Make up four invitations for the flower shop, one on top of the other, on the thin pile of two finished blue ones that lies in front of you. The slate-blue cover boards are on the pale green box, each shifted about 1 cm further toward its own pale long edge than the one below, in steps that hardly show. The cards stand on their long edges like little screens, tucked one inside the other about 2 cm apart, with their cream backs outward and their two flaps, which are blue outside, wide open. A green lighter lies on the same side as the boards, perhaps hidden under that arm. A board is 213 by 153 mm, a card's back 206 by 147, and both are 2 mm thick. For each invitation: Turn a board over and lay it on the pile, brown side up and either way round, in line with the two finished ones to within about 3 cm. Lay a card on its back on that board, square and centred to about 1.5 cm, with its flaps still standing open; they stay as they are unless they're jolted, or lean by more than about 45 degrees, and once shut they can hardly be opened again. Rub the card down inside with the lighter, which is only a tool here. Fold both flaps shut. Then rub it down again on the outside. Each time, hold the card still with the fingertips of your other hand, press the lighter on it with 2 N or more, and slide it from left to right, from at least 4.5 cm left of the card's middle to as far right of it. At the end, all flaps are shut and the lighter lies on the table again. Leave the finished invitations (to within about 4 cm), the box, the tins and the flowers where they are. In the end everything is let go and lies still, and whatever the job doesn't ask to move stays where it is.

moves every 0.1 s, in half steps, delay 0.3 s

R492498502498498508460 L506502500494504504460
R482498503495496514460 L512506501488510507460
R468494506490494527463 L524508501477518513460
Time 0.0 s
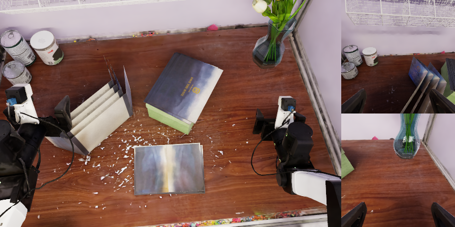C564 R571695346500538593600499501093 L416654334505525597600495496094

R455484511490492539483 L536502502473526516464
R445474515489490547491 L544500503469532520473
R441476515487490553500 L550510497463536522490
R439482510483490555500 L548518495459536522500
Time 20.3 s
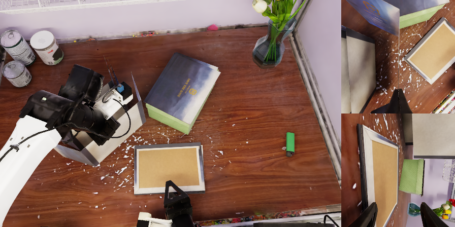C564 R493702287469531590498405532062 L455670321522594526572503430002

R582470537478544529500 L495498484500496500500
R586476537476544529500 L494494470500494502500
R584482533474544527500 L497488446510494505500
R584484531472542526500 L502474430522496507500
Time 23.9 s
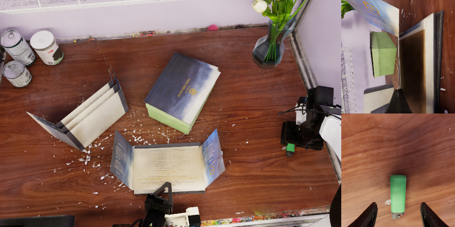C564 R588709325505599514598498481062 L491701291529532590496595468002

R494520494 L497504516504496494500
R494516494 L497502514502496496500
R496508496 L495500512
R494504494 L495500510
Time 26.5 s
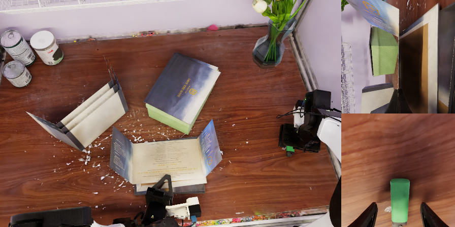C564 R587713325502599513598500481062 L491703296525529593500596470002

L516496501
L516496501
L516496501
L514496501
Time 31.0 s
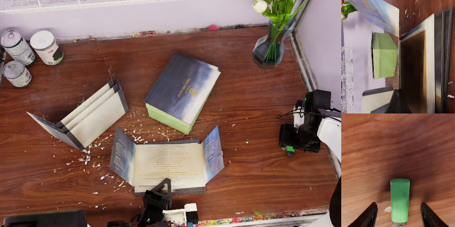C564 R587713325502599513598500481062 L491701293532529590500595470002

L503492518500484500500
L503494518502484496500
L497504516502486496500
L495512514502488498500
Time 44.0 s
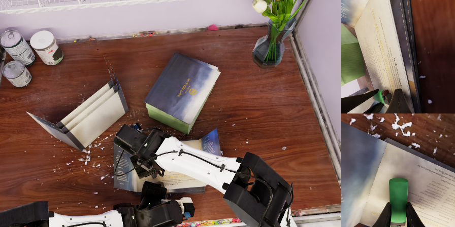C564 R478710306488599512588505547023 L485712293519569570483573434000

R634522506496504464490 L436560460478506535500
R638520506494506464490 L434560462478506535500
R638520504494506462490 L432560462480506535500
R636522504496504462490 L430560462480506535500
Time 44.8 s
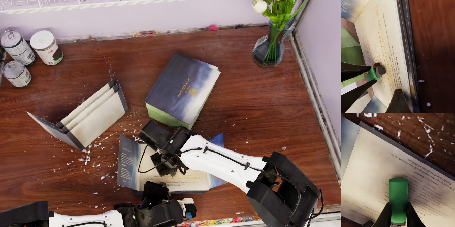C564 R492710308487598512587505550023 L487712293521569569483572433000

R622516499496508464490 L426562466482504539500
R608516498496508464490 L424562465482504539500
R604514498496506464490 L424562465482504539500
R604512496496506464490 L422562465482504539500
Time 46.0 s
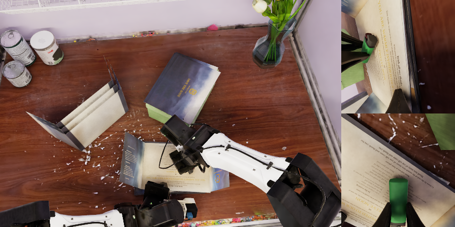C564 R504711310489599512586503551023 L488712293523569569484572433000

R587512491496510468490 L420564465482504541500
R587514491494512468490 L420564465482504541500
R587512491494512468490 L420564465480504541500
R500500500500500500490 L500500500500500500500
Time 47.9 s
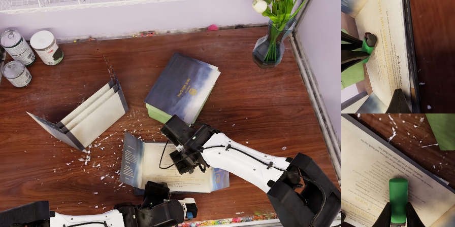C564 R505711310489599513586503551023 L488712293522569569484572433000

R508500500 L500496502
R506500500 L500496502
R508502500 L502496502
R508500500 L502496502
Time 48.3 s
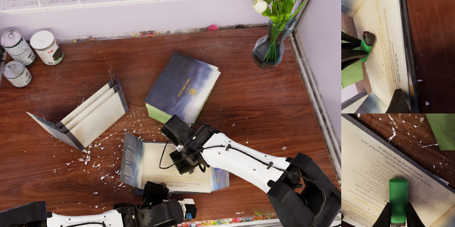C564 R505711310489599513586503551023 L487712292522570568483571432000

R508500500
R506500500
R498498502500500502490 L506504492496502498500
R490496503502498506490 L513508485492506496500
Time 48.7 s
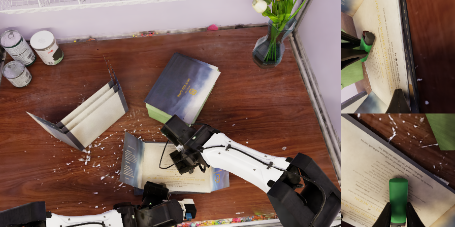C564 R505711310489599513586503551023 L487712292522571568483571432000

R480494503502496506490 L509510481490504495500
R472494504502492506490 L505510478490500495500
R466494502502488506490 L501510476490496497500
R460494504502486506490 L498510474492494498500
R458494503502484506490 L496510474492494498500
R456494501502484506490 L493510476492492498500
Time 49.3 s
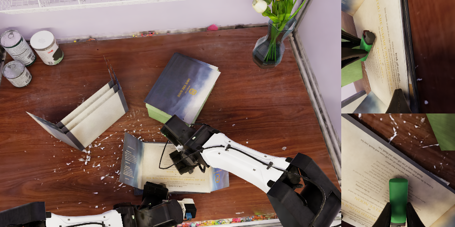C564 R504711310489599512585503552023 L486712292521571567485571431000

R458494502502484506490 L493510478492492498500
R460494502502484506490 L493510480492492498500
R466494502502488506490 L497510482492494500500
R470494502502490506490 L499510484492498500500
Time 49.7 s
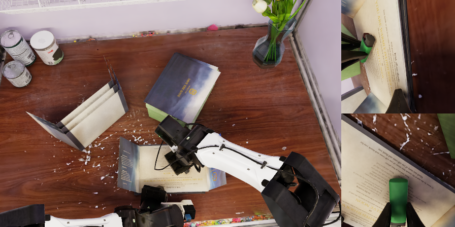C564 R501711309489599512582503557023 L485712290518571568489570430000

R478496503502492504490 L499506490496498500500
R486498501500494504490 L496504496500498502500
R488498501500494502490 L496502498
R494500502 L494502502502498504500
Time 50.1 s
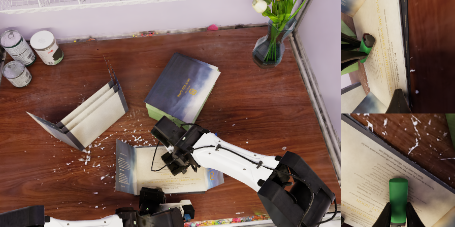C564 R499711309488599512580502559023 L484712289516571568493570429000

R498500500500496498490 L490500505504498504500
R500502500 L490500505506498504500
L490500505506498504500
L490500503506498504500
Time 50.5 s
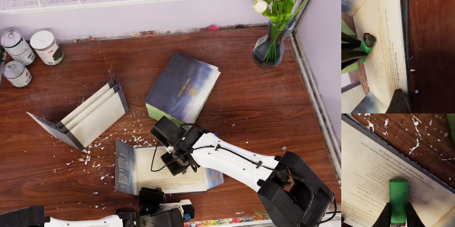C564 R498711309488599512580502560023 L484712289515571569494570429000

L490500505506498504500
L490500505504498504500
L492502504504498504500
L494502504
L496502502
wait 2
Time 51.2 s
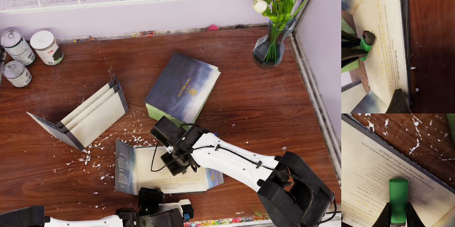C564 R498711309488599512580502560023 L482712289514571569493571430000

hold
hold
hold
R496488508504498502490 L498506498498500502500
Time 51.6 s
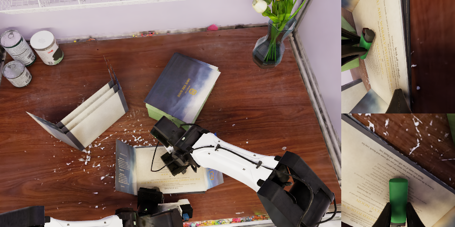C564 R498711309488599512580502560023 L482712289513570570492571430000

R491476515508500504490 L496510496496502504500
R487466515508508504490 L496510496
R485458513506516504490 L496510494
R484446507504530504490 L498510494
R486438503504542502490 L498510494
R470440496502546500490 L498510494
R452444491500548498490 L498510494
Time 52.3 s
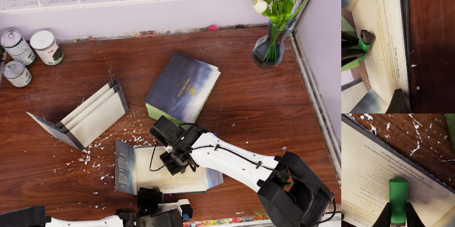C564 R497709309488598512581503558023 L482712289512570570492571431000

R434458490502536500490 L498510494
R428470490502526500490 L498510494
R432478490502518498490 L498508494
R442488497502516498490 L498508494
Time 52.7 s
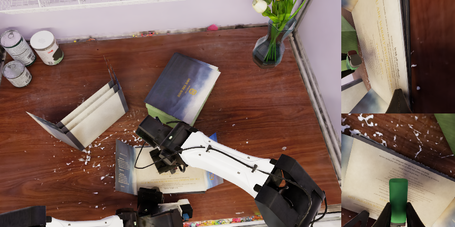C564 R489703308490599513590503544023 L482712289512570571492572431000

R454496501504512500490 L498508494
R480494505504512500490 L498508494
R493494510506510500490 L496508496
R497492514508508502490 L496508496
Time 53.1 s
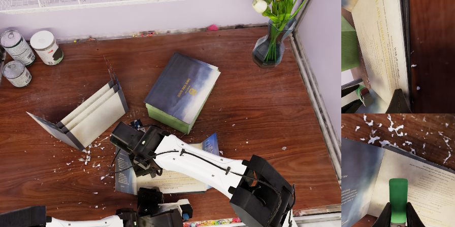C564 R477704305491599512592504539023 L482712289512570571492572431000

R495494516508506504490 L498508494
R497502514508506502490 L498508494
R501508510506504500490 L498508494
R504508506504504498490 L496508496
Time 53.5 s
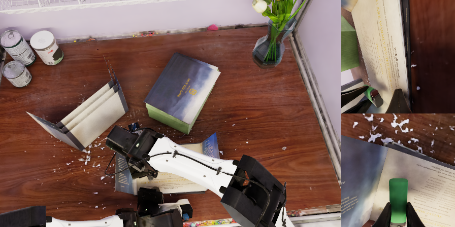C564 R475707304493599511593503537023 L482712289512570571492572431000

R504502506 L496508496
R504500504504504498490 L496508494
R504500502502502498490 L496508494
R508506500 L498508496
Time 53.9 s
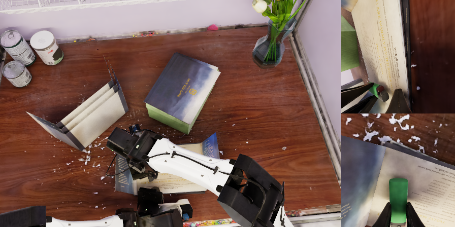C564 R476710304494599511593502537023 L482712289512570571492572431000

R508508498500502496490 L496508496
R508508498 L498508494
R508506498 L498508494
R506506500 L498508494
R506506500 L496508496
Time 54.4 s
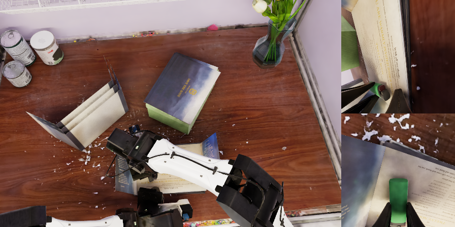C564 R476710304494599512593501537023 L482712289512570571492572431000

R506506500 L496508496
R506506500 L498508494
R506506500 L498508494
R506506500 L498508494
R506506500 L496508496
R512504501500502496490 L487524483487504509500
R518504501500502492490 L478542471479508515500
R534506504501504486490 L462552466475508523500
R550506507501504480490 L448562459472508528500
R564508508501504476490 L440564458472508532500
R574508506500504470490 L432564458472508536500
R588508507500506466490 L431562456472506536500
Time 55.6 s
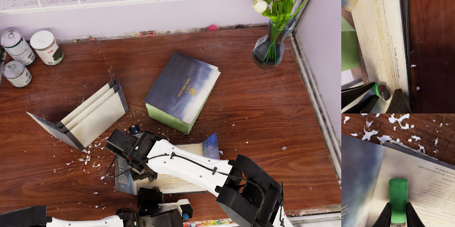C564 R476710304494599512593501537023 L482712289512570571492572431000

R602506508500506460490 L431560456472506536500
R616506507500506460490 L431560456472506536500
R628504508500508460490 L427560456472506536500
R640504508500508460490 L427560456472506536500
R642504508498508464490 L428560458472506536500
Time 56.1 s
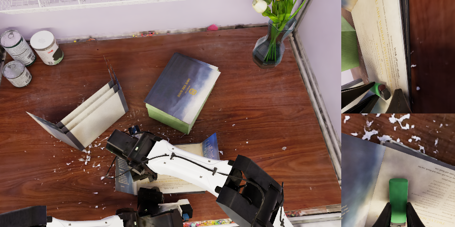C564 R476710304494599513592500538023 L482712289512570571492572431000

R638506506496508464490 L430558460472506536500
R634502504496506466490 L428556460472506536500
R628502504496504466490 L426558458472506536500
R630500502496504466490 L426558458472506536500
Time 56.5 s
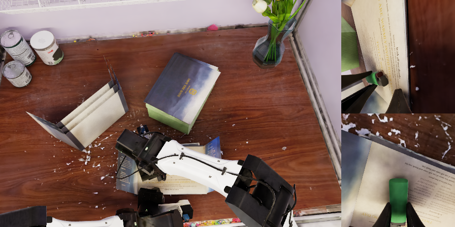C564 R484711304497599515593498537023 L482712289513570570492571430000

R630496502496504466490 L428556458474506537500
R628498502498506468490 L426556458474506537500
R626496499498506468490 L426556458474506537500
R622498499498504470490 L424554459474504539500
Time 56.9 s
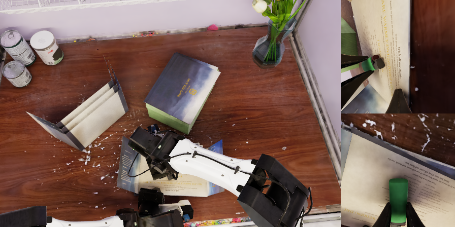C564 R491711305498599514593497537023 L482712289513570570492571430000

R620498501498504470490 L424556459474504539500
R618500501498504472490 L424556459474504539500
R604498500498502472490 L420558459474504539500
R602496498498502472490 L420558459474504539500
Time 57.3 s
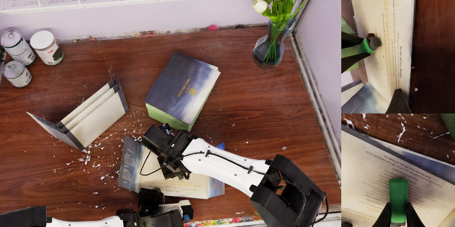C564 R499711305499599514593496536023 L482712289514570570492571430000

R598496498498502470490 L422556459474504539500
R600494498498504472490 L424556461474504539500
R594494496498504472490 L424556461474504539500
R590496495498504472490 L422558459474504539500
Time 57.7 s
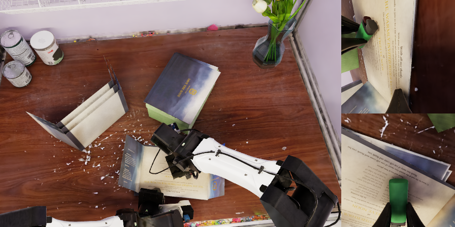C564 R504711306499599514593496536023 L482712289514570570492571430000

R588496495498504472490 L422558459474504539500
R588496495498504472490 L420558459474504539500
R593496493498504472490 L422558459474504539500
R591496493498504472490 L422556459474504539500
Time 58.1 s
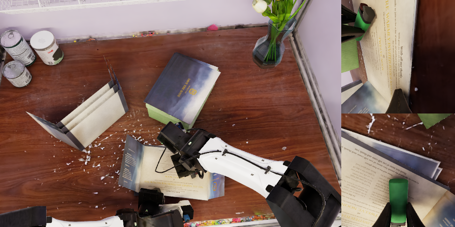C564 R508711306499599514593495536023 L482712289513570570492571430000

R587496493498504472490 L424556459474504539500
R579498493498502472490 L422556459474504539500
R575498492498502472490 L420556459474504539500
R573498492498502472490 L420558459474504539500
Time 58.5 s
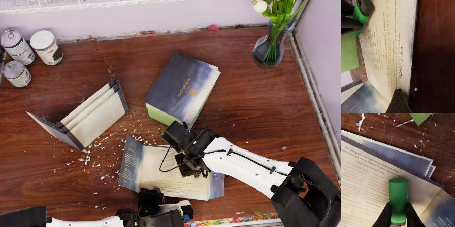C564 R511711307499599514593496535023 L482712288513570570492571430000

R573498492498502472490 L422556459474504539500
R573498492498502472490 L422556459474504539500
R573498492498502472490 L422556459474504539500
R573498492498502472490 L422558459474504539500
R500500500500500500490 L500500500500500500500
hold
L498500498
R504500502 L496502498
R506500502 L498502496
R506500502 L498502498
R504500502 L498502496
R504500502 L498502496
R504500502 L498502496
R506500502 L498502498
R506500502 L498502498
R506500502 L498502496
R497496512504500502490 L503506490494504500500
R489492523510500505490 L507508484492506500500
R482490529510496505490 L505508486492506500500
R476490537512490505490 L501510484490506499500
R468488540512484505490 L499510486490506499500
R461488544512480507490 L497510486490506499500
R459488544510476507490 L497508486490506499500
R457490546510476507490 L495510486490506499500
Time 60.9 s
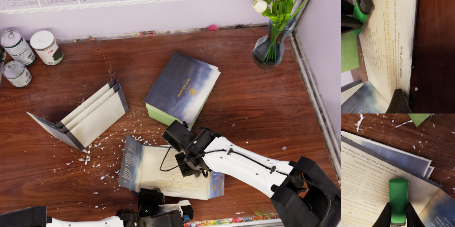C564 R510711307500599515593495537023 L482712289513570570492571431000

R461490542510480509490 L497510486490506499500
R468490536510484509490 L497510486488506499500
R476490527508488508490 L499508486488506501500
R479492523506490506490 L499508488490506501500
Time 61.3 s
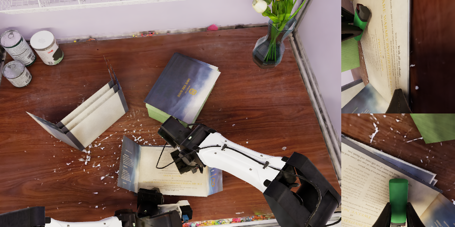C564 R507711311499599516589494545023 L482712289514569571492572431000

R483482521506494506490 L497508488490504501500
R485472519506494506490 L495508488490504501500
R475448515506498508490 L495508488490504501500
R465426510507502510490 L495508488490504501500
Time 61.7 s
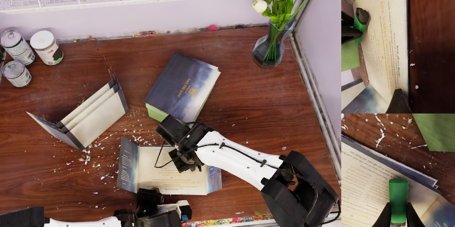C564 R506711311499599516587493549023 L481712289514569571492572431000

R438420502505508514490 L495508488490504501500
R419428489503512514490 L495508488490504501500
R407442478501514514490 L497508490492504504500
R437460484499512510490 L497508490492504504500
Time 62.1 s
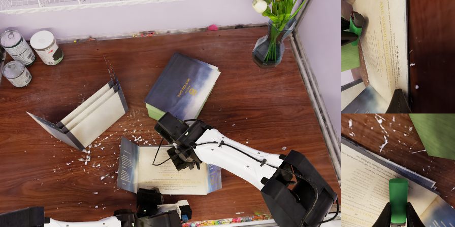C564 R504708313498599516587494549023 L481712289514569571492572431000

R443468485498516508490 L497508490492504504500
R435466486497516510490 L497508490492504504500
R413464487499518512490 L497508490492504504500
R429464486501512512490 L497508490492504504500
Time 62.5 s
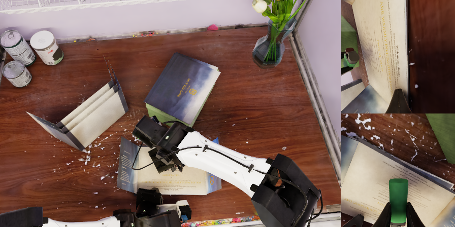C564 R491703309495598517588497547023 L481712289514570570492572431000

R439474484499512512490 L497508490492504504500
R450482491499514510490 L497508490492504504500
R458482500499512510490 L497508490492504504500
R468486502501508510490 L497508490492504504500
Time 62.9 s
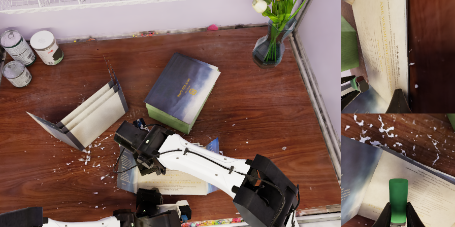C564 R481704306494599516591499542023 L481712289514570570492572431000

R480486501501504510490 L497508490492504504500
R482488505503504510490 L497508490492504504500
R484496505503502510490 L497508490492504504500
R488502501502502506490 L497508490492504504500
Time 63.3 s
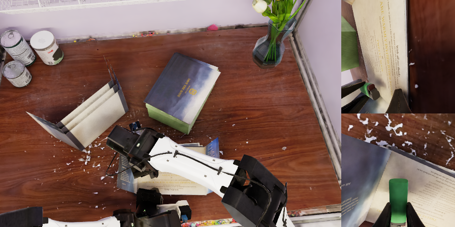C564 R477707305495599515593499538023 L481712289514570570492572431000

R490502499500500504490 L497508490492504504500
R490494497 L497508490492504504500
R492492498498500506490 L497508490492504504500
R492492496498500504490 L497508490492504504500
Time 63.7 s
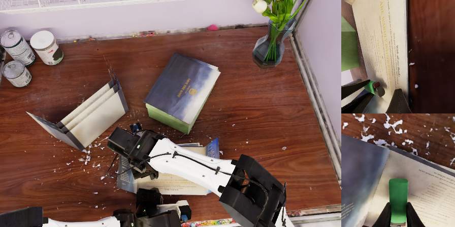C564 R477709305495599514593499537023 L481712289514570570492572431000

R494496494 L497508490492504504500
R496500492496498502490 L497508490492504504500
R496500492 L497508490492504504500
R496500492 L497508490492504504500
R496500492 L497508490492504504500
R496500492 L497508490492504504500
R496500494 L497508490492504504500
R496500494 L497508490492504504500
R496500494 L497508490492504504500
R496500494 L497508490492504504500
R496500494 L497508490492504504500
R508500494496500498490 L483524479485506509500
R518500493496502494490 L472542470477508517500
R532502494497502488490 L456552463473508524500
R549504493495504484490 L438564456470508532500
R563504492495504480490 L434564456470508534500
R577504489493504476490 L429564456470508536500
R587504485492504473490 L431562456470508536500
R601504484492504473490 L434562458470508534500
